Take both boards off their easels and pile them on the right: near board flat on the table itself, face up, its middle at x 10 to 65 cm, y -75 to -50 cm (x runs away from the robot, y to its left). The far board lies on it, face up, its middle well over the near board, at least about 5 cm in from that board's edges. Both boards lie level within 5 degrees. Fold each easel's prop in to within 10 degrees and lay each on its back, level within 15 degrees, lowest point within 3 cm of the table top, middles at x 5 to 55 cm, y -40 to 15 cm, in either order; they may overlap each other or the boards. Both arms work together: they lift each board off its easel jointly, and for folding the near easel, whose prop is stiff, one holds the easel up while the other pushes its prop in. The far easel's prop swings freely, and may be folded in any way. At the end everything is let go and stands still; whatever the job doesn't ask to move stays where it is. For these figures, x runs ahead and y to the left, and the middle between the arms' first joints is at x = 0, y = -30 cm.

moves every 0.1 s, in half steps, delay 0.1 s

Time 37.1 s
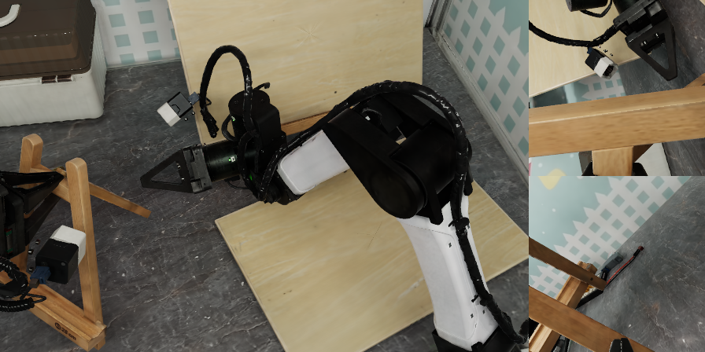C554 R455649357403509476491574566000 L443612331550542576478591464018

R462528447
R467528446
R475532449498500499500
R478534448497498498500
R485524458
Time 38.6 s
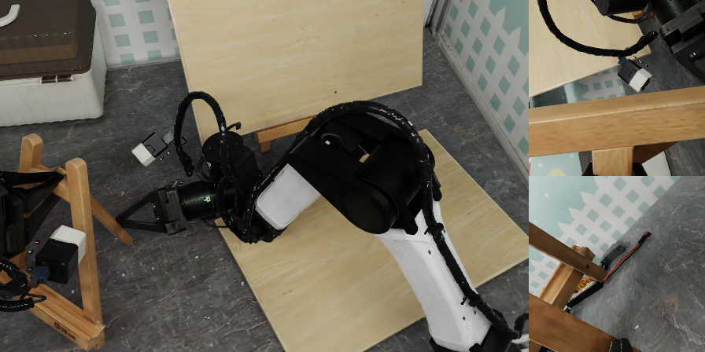C554 R447657344403509476490574566000 L443612331550542576478591464018

hold
R489502488502502501500
R479506478
R465510456502504501500
R458514444
R456510440500506500500
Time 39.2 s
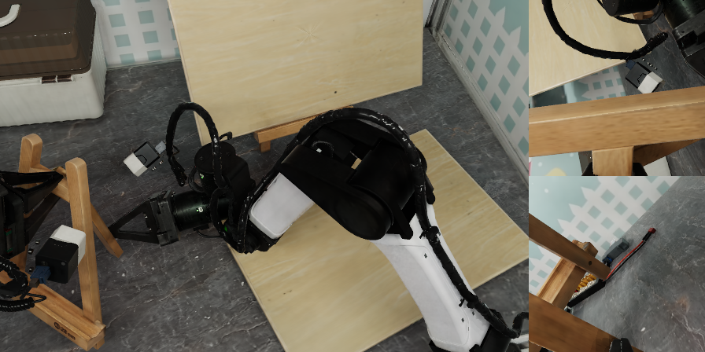C554 R444658340403509476490574566000 L443612331549542576478591464018

R457504443
R462496449500506500500
R464490453
R470486460500502500500
R473480465
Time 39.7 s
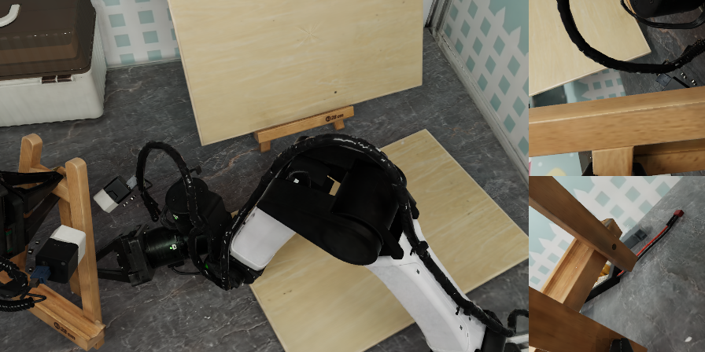C554 R435660325404510475490574566000 L443612331549542576478591464018

R483480483
R488480499
R492478509
R493476510
R493476510
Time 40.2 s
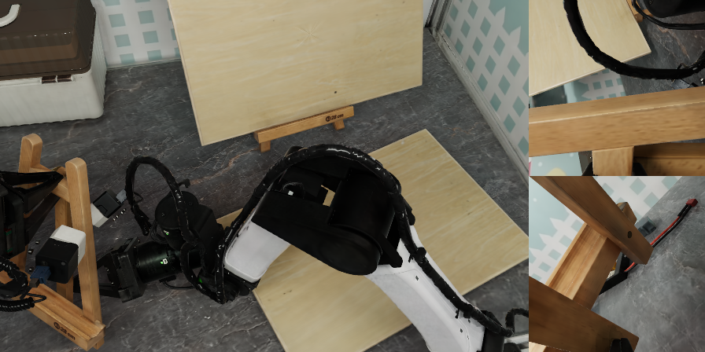C554 R433660320404511474491575566000 L443612331549542576478591464018

R493476510
R494474508
R494474508503500507500
R495476507503500507500
R497478505
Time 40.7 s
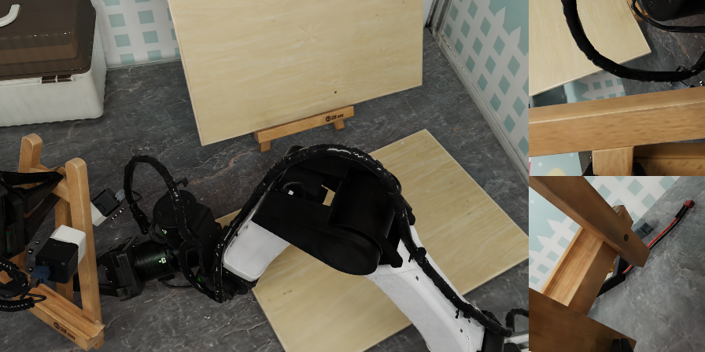C554 R433660321404512475492575566000 L443612331549542576478591464018

R500482500
R500486500
R500492500
hold
hold
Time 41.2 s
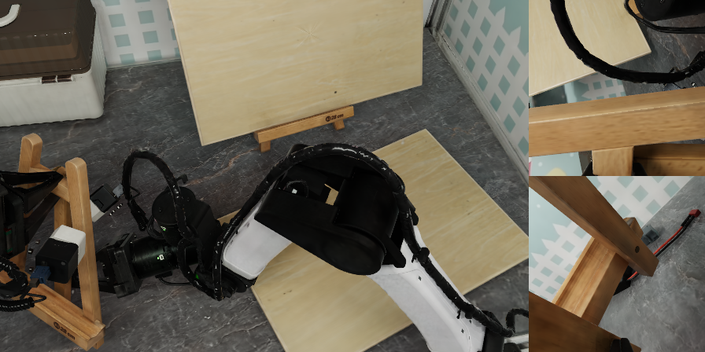C554 R432658321404510475491574566000 L443612331549542576478591464018

hold
R530502523506504492500 L494516508487492501490
R557506547509506484500 L486534517476484503490
R595502580514514476500 L474560533456474504490
R618506601515516471500 L468586543439464504490
R628514603514518469514 L467600548431460505490
R631522595513516467508 L468600543431458505490
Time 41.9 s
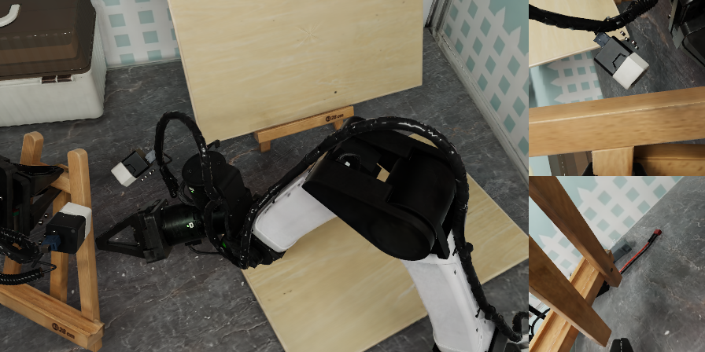C554 R445651335402516486501569572001 L439619338540558571481581445018

R633526585511516466513 L466600535431458508490
R634528581508516467506 L466596532431458508490
R636524577507516469516 L462602527430458513490
R635524576504516469511 L458608522428460516490
R637526573504516469517 L454614517428462520490
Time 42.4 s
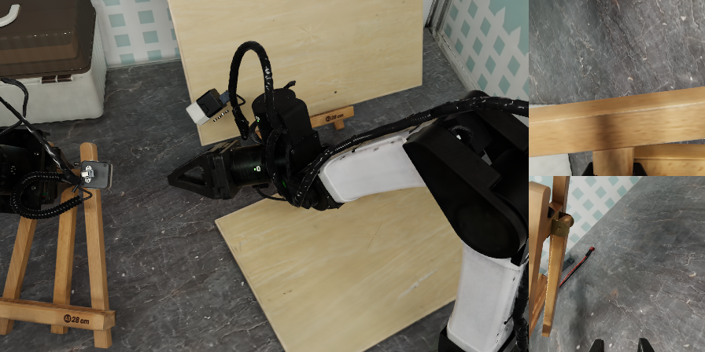C554 R470645359404528507523559577022 L434636351522584550495552415018

R635524569502516470512 L451616515426462522490
R632516569502516472517 L451626515432466521490
R630502573504516476511 L450632512435470521490
R630496573506516477517 L456630496450478516490
R629494570503514478512 L465620483462484513490
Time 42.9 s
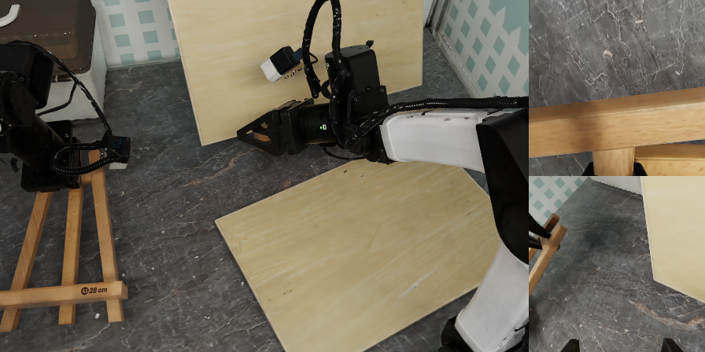C554 R498642379412540527545548575049 L427658365506597521508521403018

R628496569503514478517 L477588462471490507490
R627496566502514480511 L488566450475494505490
R625500565500514478517 L490552447476496503490
R627508566498516479512 L492544448478498504490
R626516570495516479518 L491540453478498504490
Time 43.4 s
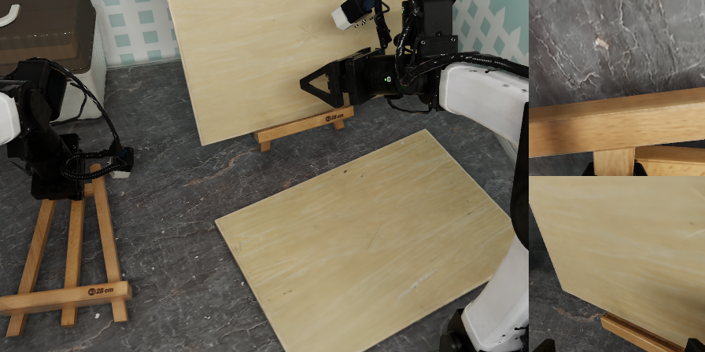C554 R525631398424544547563533570076 L425667366503599515512515402018

R631526571494518481512 L491540453478498504490
R630528573493518483508 L491540453478498504532
R631526574493516483500 L491540453478498504532
R628522579494516484500 L492514445475498505526
R627522580496514485500 L493480444476498503500
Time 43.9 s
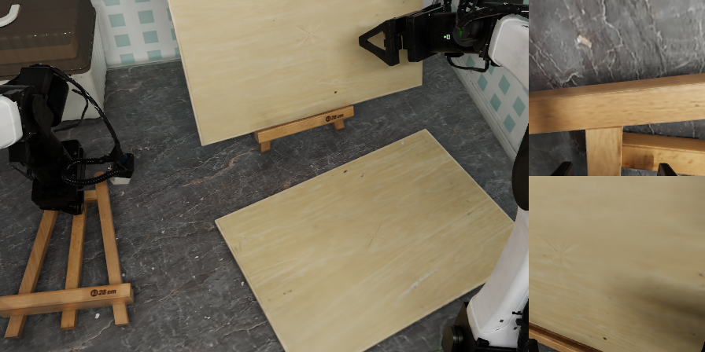C554 R552624417437547562576521562092 L424670363502599511512511401048

R616528578495510489500 L495430465487498501500
R606532578495506494500 L497392486497500501500
R575542574495498504500 L526382533528478481500
R548548567496488512500 L555388568553458462500
R515556537491486513500 L582396586565440441508
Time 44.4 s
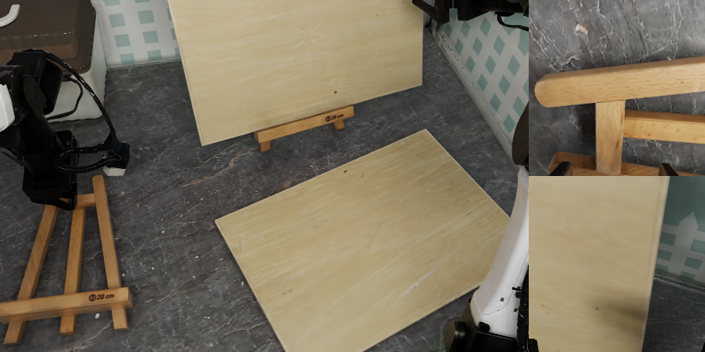C554 R575619436446544572582509556092 L425661363503599511518510402049

R499556512488488511500 L599400600571430425508
R493550493486490510500 L607398606568428416510
R493542493487492508500 L613388607568430409506
R495542494488494506500 L612374609566432402508
R496542495488494506500 L608364604563436395505
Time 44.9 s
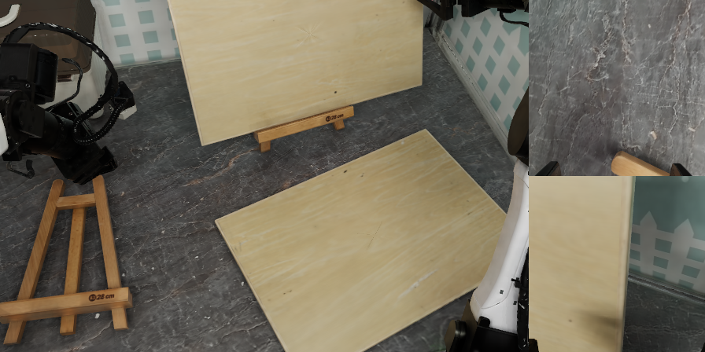C554 R577620440443542570580511559092 L439651376525583550564525427063

R498542496488496506500 L604360599559442390508
R499536497489496505500 L602358592557448386506
R502522497493498503500 L599370585551458392509
R504504498 L593390579543468399506
R503492499 L584436568532480422508
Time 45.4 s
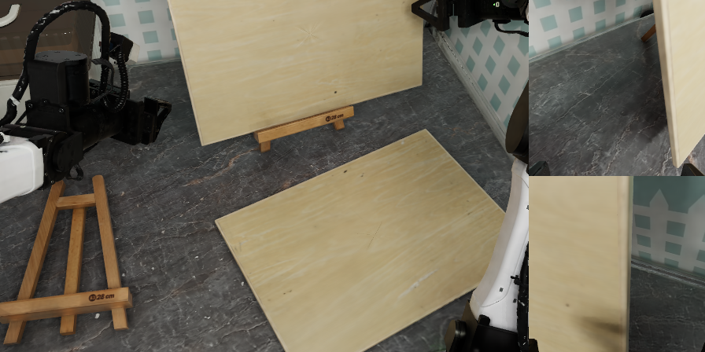C554 R576627439440545566578517560092 L458637391540545580591492459076

R501490503 L575468557521488444505
R499494502 L549466539518494464500
R499496502 L528448527519496476500
L514428519522496486500
L510426517521498490500
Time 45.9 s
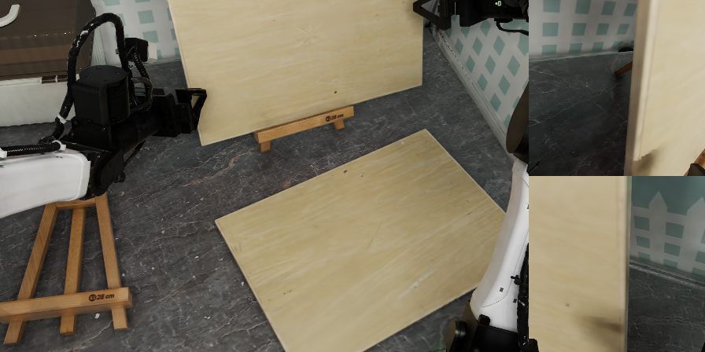C554 R577626439439544566578516560092 L469641397545532583588469465082

L509436516519498494500
L508442513518500495500
L506450509517500497500
L504466505511500498500
L503482499
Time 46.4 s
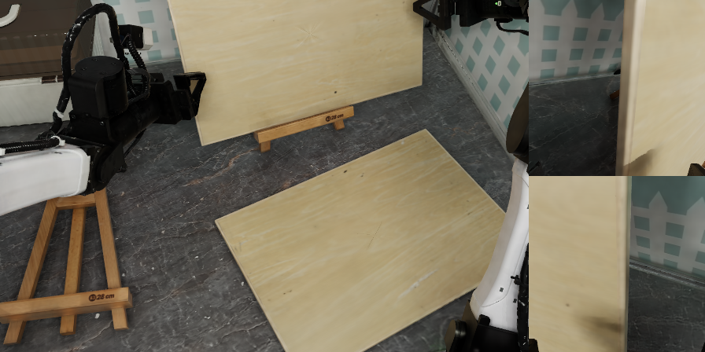C554 R577626439439544566578516560092 L469635400545525586588469464082

L504488498
L504490498
L501492498
L501492498
L498494499
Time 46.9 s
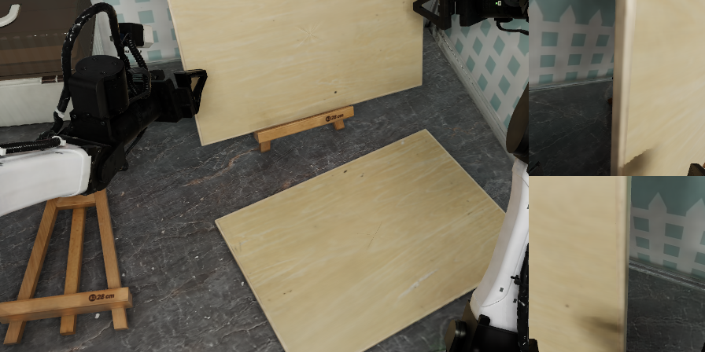C554 R577626439440544566578516561092 L470634400545523586588469463082

L498494499
hold
hold
hold
L500504500
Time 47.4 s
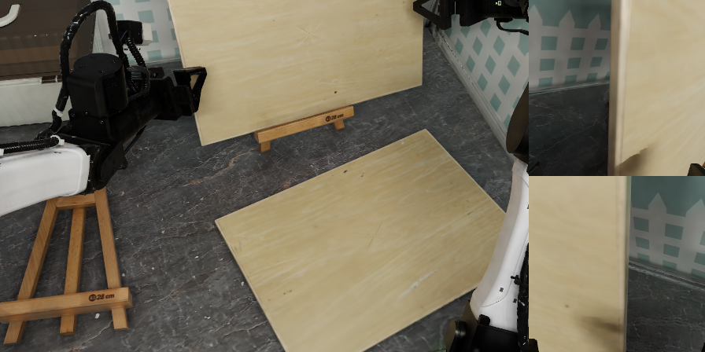C554 R577626439440544566578516561092 L470633400545522587588469463082

L500504500
L500504500
L500506500
R476496493504486512500 L514506507500502500500
R451492486508468527500 L530506516501504498500
R432498489508458537500 L546512529502506497500
R426512498505452542500 L554532538499508497500
R428530509502456540500 L553556539494506498500
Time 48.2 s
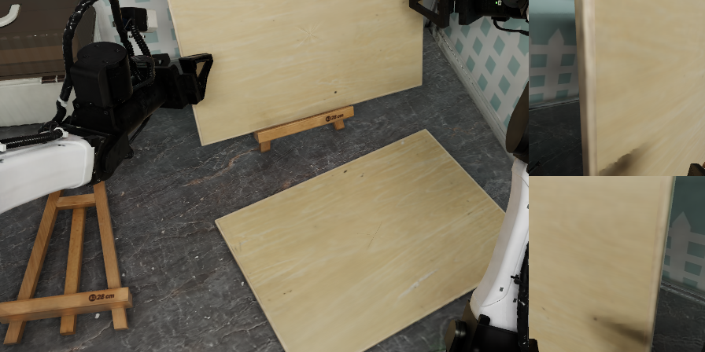C554 R573623438431537562571518568092 L472627402546518587587470460082

R430528513499458536500 L545560536494506498500
R443518509501468527500 L536550529494504498500
R457504509501476520500 L527542524
R474500502501486513500 L517538514
R486498500500490510500 L512540508494500498500
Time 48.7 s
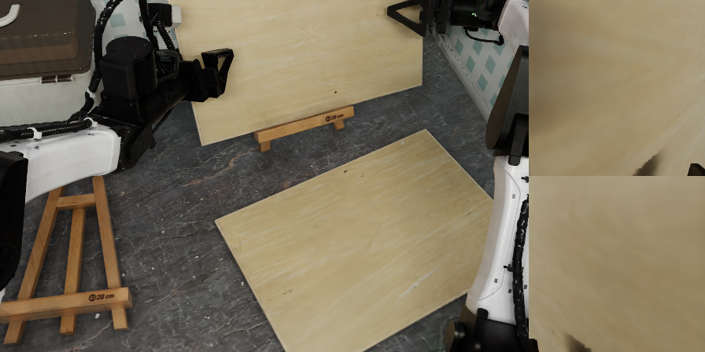C554 R562629441414522546551530581092 L480630408549516585585470457082

R490504498498494506500 L509546504493500500500
R491508499497494505500 L507546505491500499500
R491510499495496504495 L507546505491500499495
R493510500495496504495 L507546505493500500495
R494514498495498504492 L505540503493500500492
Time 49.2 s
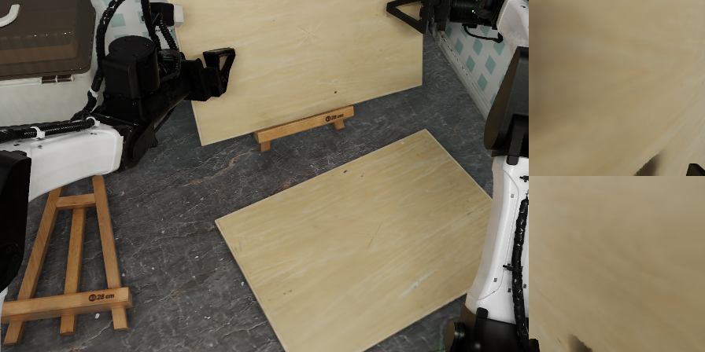C554 R561628441412519544548529583089 L481631409550517585585469457079

R494512498495498504492 L504522501496500499492
R496508499496498502492 L500504500500500500492
R498506499497500501492 L500496500503500499492
R500506500498500499492 L498496499503500499492
R500500500500500500492 L498498499500500500492
